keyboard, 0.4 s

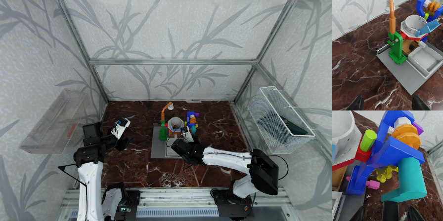R 162 737 406, 27 43 86, 86 -51 -1, 50. L -189 606 350, 51 55 67, 77 6 -63, 54. Camera 894, 0 77 64, 100 0 0

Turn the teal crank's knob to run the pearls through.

-
